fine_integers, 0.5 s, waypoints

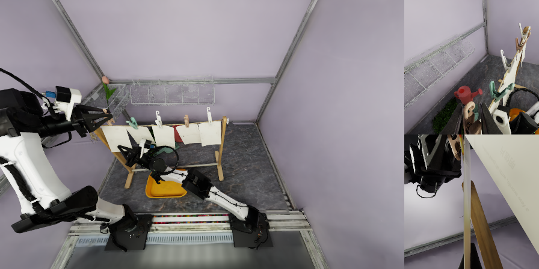R 264 311 324, 15 63 76, 96 10 -28, 2. L 290 280 500, 61 -76 -23, -79 -59 -16, 20. Camera -49 -63 792, 64 0 -77, -1 -100 0
26445,31058,32424,-6885,-3328,-13064,154,28962,27998,49998,18686,-10936,16064,1970

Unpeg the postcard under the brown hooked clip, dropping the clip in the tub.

26364,31041,32096,-6871,-3395,-13041,0,29002,28081,50248,18593,-10895,16163,780
